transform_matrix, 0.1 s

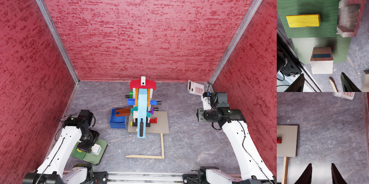R 288 -307 225, 52 0 -85, 0 -100 0, 33. L 146 286 115, -2 -9 -100, 95 -30 0, 64. Camera -122 37 898, 65 1 -76, 2 -100 1
right matrix: 0.851 0.003 0.525 0.288 0.003 -1.000 0.000 -0.307 0.525 0.002 -0.851 0.225; gripper: 0.033
left matrix: 0.297 0.955 -0.022 0.146 0.951 -0.297 -0.088 0.286 -0.091 0.005 -0.996 0.115; gripper: 0.064

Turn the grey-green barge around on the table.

right matrix: 0.852 0.003 0.523 0.288 0.004 -1.000 0.000 -0.307 0.523 0.002 -0.852 0.225
left matrix: 0.296 0.955 -0.024 0.146 0.951 -0.297 -0.090 0.286 -0.093 0.004 -0.996 0.113
